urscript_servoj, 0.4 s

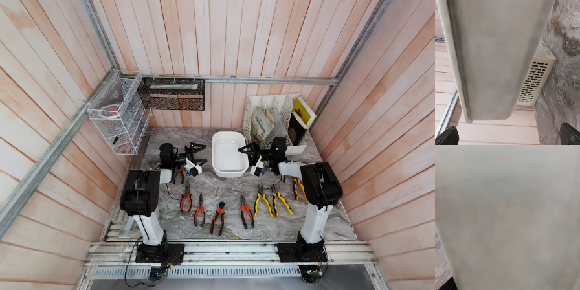R joints 13 113 61 49 -77 -92, 386 -48 195, 0 100 -1, 1 1 100, 65. L joints -3 105 49 51 69 85, 398 125 182, 30 -95 -4, -18 -1 -98, 88. Camera -121 73 892, 63 -1 -78, -1 -100 1
servoj([0.2345, 1.9677, 1.0700, 0.8568, -1.3394, -1.6118]) # right
rq_move(70) # right
servoj([-0.0554, 1.8275, 0.8506, 0.8844, 1.2114, 1.4893]) # left
rq_move(5) # left

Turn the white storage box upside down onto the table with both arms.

servoj([0.2345, 1.9677, 1.0706, 0.8568, -1.3394, -1.6083]) # right
rq_move(84) # right
servoj([-0.0439, 1.8070, 0.8198, 0.9841, 1.2509, 1.5580]) # left
rq_move(0) # left
